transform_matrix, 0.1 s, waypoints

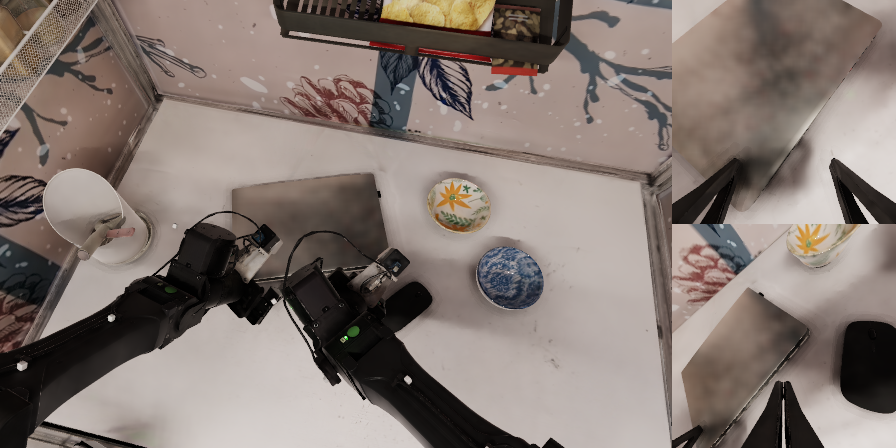R 374 11 80, 72 -6 -70, -42 -83 -37, 0. L 353 181 36, 47 -33 -82, -54 -84 3, 87. Camera 148 0 758, 42 9 -90, 21 -98 0
right matrix: 0.555 -0.422 0.717 0.374 -0.557 -0.829 -0.056 0.011 0.618 -0.368 -0.695 0.080; gripper: 0.000
left matrix: 0.697 -0.543 0.469 0.353 -0.432 -0.840 -0.330 0.181 0.573 0.027 -0.819 0.036; gripper: 0.087

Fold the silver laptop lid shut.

right matrix: 0.526 -0.407 0.747 0.377 -0.585 -0.811 -0.029 0.017 0.617 -0.421 -0.664 0.114
left matrix: 0.713 -0.508 0.483 0.354 -0.418 -0.861 -0.289 0.187 0.563 0.004 -0.827 0.024
